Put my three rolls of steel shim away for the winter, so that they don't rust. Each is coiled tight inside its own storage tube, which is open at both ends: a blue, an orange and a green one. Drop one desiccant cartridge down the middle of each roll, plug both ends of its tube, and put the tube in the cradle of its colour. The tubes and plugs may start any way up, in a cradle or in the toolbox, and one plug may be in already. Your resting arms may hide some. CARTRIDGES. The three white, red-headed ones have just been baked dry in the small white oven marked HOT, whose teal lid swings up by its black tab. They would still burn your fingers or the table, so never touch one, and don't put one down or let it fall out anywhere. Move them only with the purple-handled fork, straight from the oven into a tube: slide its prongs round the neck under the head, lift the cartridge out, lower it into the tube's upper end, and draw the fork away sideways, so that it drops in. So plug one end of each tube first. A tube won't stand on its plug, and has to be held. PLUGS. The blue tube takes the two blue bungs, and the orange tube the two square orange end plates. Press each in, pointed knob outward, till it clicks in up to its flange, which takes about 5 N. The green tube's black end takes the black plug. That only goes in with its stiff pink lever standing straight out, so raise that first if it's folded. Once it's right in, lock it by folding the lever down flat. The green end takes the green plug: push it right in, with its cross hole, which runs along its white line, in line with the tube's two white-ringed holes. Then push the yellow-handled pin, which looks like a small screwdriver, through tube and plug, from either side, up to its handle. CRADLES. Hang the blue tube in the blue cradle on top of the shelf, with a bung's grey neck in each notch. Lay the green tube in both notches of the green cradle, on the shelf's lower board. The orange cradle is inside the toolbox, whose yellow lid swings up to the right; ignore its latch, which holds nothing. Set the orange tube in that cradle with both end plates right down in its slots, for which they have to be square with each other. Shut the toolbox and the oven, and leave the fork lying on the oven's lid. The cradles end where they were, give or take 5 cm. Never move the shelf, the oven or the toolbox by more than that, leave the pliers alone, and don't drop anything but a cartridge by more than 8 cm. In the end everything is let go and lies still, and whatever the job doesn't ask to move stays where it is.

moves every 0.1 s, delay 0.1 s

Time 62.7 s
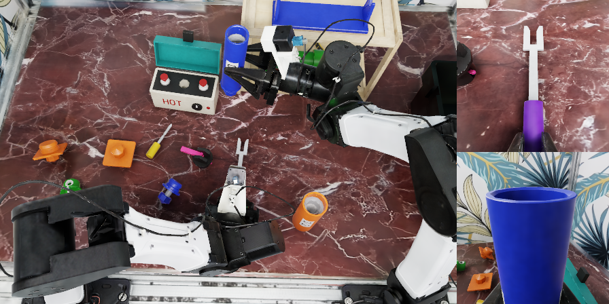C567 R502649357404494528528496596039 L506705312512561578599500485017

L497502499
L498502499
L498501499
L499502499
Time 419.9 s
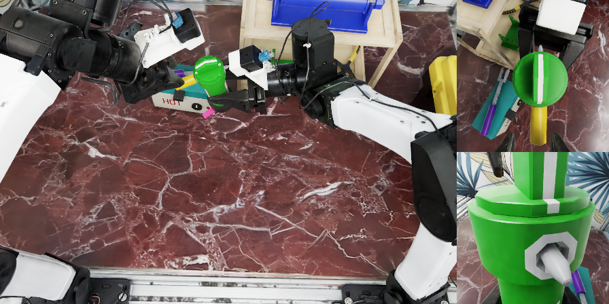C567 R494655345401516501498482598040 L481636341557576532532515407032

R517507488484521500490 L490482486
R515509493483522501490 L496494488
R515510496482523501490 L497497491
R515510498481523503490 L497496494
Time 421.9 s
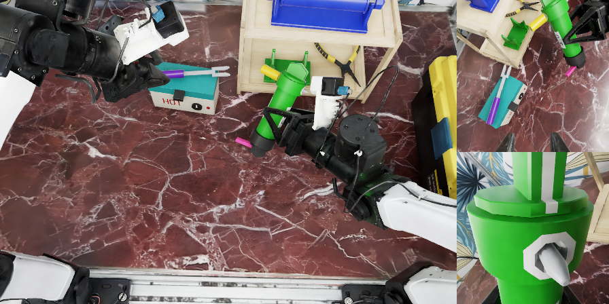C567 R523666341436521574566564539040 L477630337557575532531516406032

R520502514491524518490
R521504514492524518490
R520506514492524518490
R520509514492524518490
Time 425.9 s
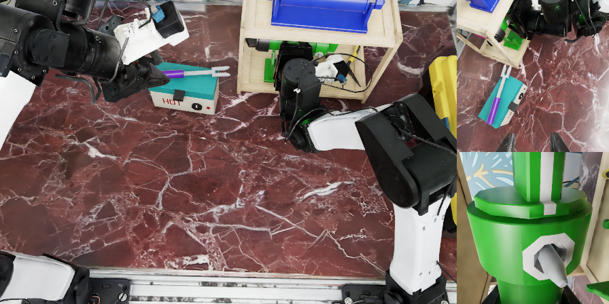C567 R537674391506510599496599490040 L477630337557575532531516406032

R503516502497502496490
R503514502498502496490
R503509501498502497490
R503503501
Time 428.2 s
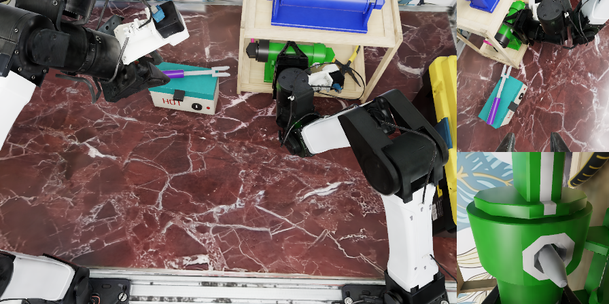C567 R538685392509513599500599487040 L477630337557575532531516406032

R501509498
R501508498
R501508498
R501508498
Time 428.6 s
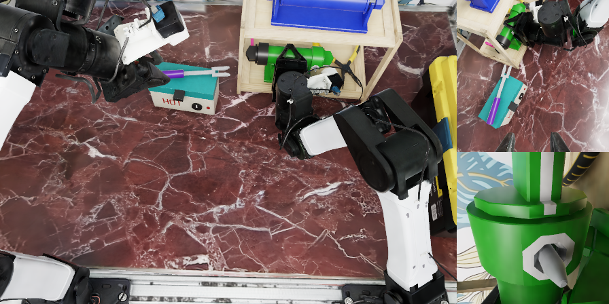C567 R538688392509513599500599487040 L477630337557575532531516406032

R501508498
R501508498
R501507498
R501507498
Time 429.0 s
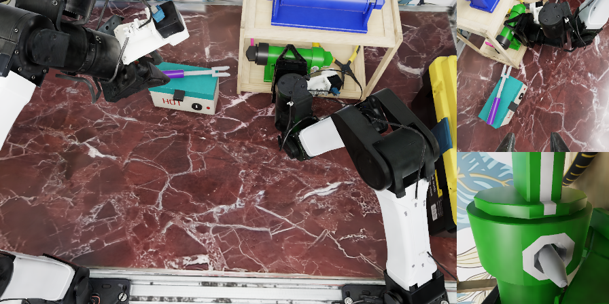C567 R538688392509511599499599489040 L477630337557575532531516406032

R501508498
R501508498
R501507498
R501507498
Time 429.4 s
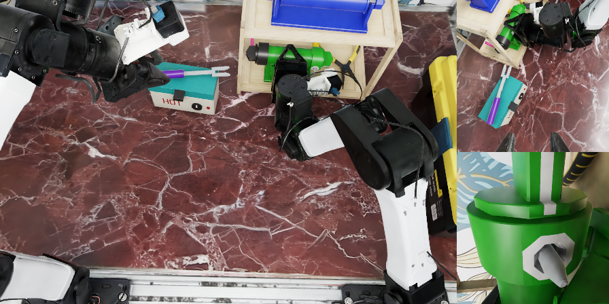C567 R538688392509510599498599490040 L477630337557575532531516406032

R501507498
R501507498
R501507498
R501507498
R501507498
R501507498
R501506499
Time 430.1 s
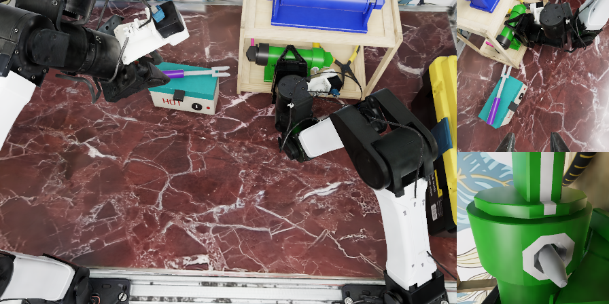C567 R538688391509510599498599490040 L477630337557575532531516406032

R500506499
R500505499
R500505499
R500505499
R500505500
R500505500
R500505500
R500504500
R501505499
R501504500
R500504500
R500502500
R500499500500500500490
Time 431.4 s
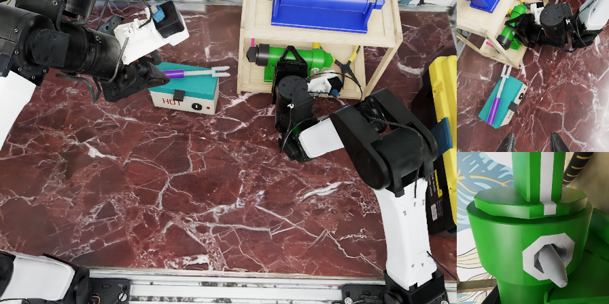C567 R538689391509511599497599490040 L477630337557575532531516406032

R500499500501500500516
R500499500501500500516
R499499500500500500515
R498492500
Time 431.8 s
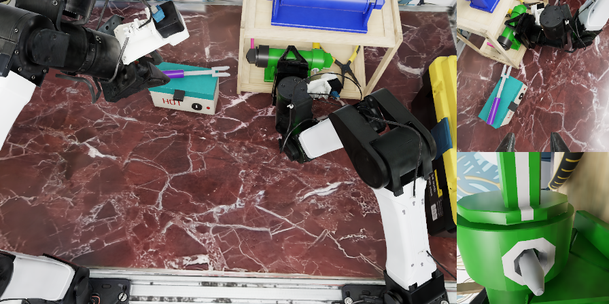C567 R538691391509512599498599488054 L477630337557575532531516406032

R498490500
R497491500
R496490495
R494490491502499500500
R496490483
R495489475
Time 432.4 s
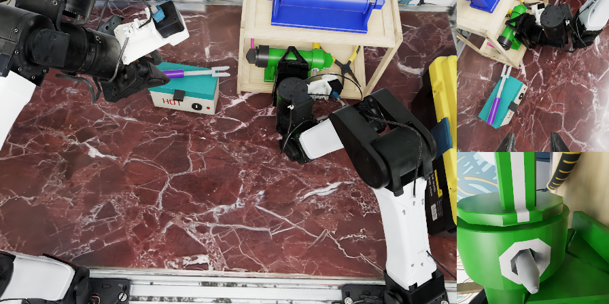C567 R539691390509512599498599488055 L477630337557575532531516406032

R494488465
R494488458
R495487469503500501500
R497475475506501503500
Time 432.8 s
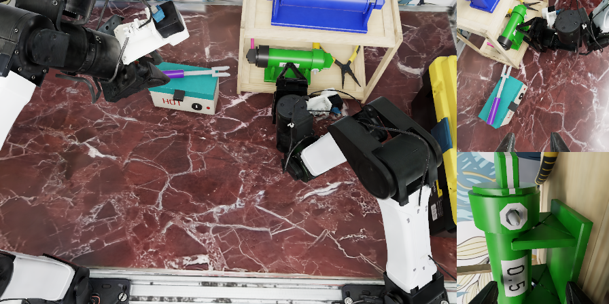C567 R537693379507516598501599484055 L477630337557575532531516406032

R499467480508502505500
R499465477508502505500
R497456475508502506500
R498450472508502505500
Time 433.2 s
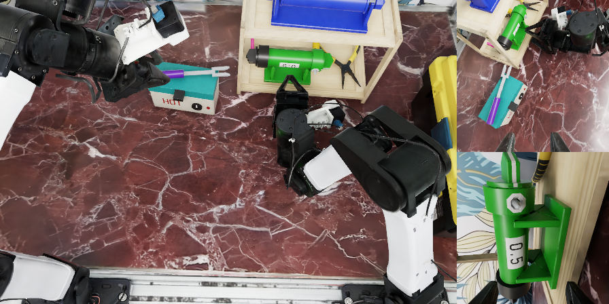C567 R536691371507517598502598483055 L477630337557575532531516406032

R499457480507502505500
R500470490506503504500
R501485498504503503500
R501491499503502502500
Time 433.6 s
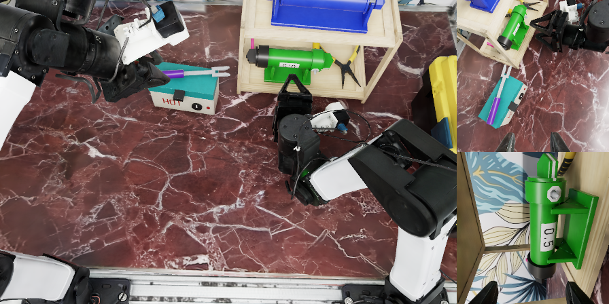C567 R536682365507513599499599487055 L477630337557575532531516406032

R499491499503501502500
R499490499503501502500
R499490499503501502500
R499491499503501502500
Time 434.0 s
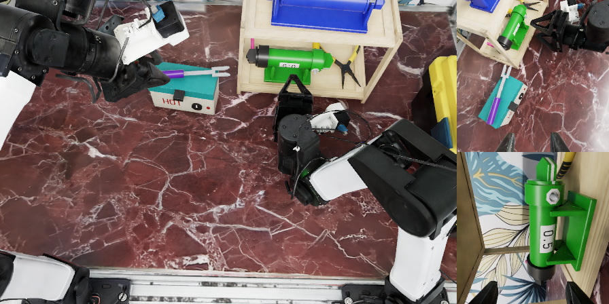C567 R536682365508513599499599487055 L477630337557575532531516406032

R499491500503500502500
R499492500
R499493500
R500495500
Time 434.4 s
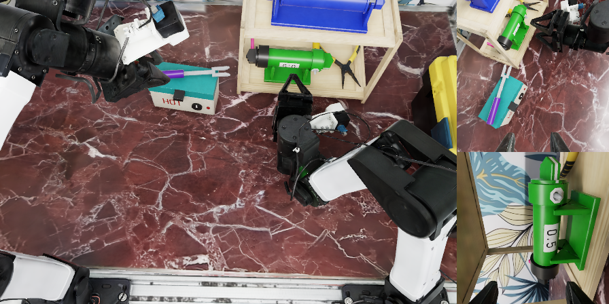C567 R536680365508511599498599489055 L477630337557575532531516406032

R500498500
hold
hold
R500502500
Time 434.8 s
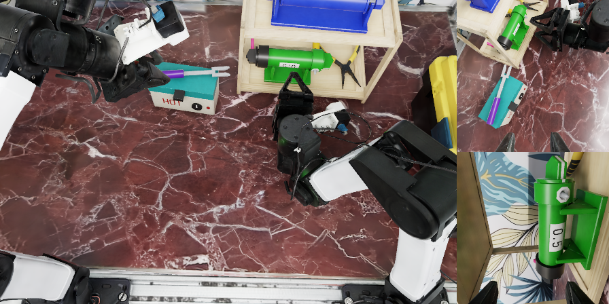C567 R536679365508510599497600491055 L477630337557575532531516406032

hold
hold
hold
hold
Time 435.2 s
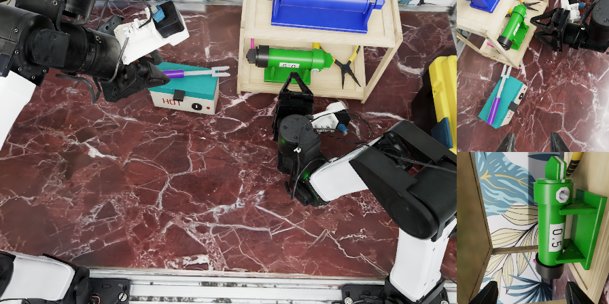C567 R536679365508510599497599491055 L477630337557575532531516406032

hold
hold
hold
hold
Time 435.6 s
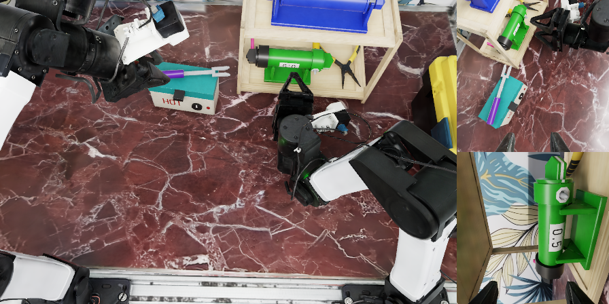C567 R536679365508510599497599491055 L477630337557575532531516406032

hold
hold
hold
hold
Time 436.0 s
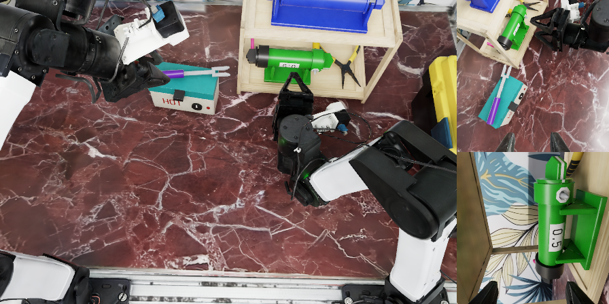C567 R536679365508510599497600491055 L477630337557575532531516406032

done
